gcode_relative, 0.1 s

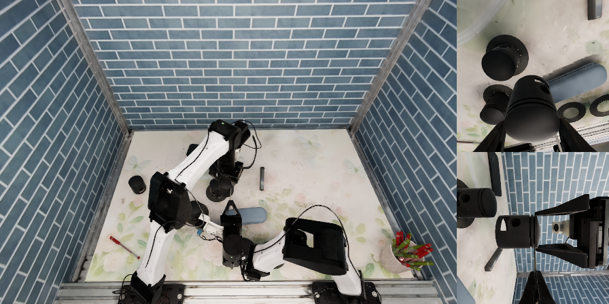R 253 51 146, 100 0 0, 0 2 100, 2. L 339 67 162, -1 1 -100, -37 -93 0, 56. Camera -130 62 889, 64 0 -77, -1 -100 0

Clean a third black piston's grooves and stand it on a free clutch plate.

T1 G91 G1 X0.1 Y0.2 Z0.5 A0.0 B0.0 C0.0 S0.0
T2 G91 G1 X0.0 Y0.0 Z0.0 A0.0 B0.0 C0.0 S15.2
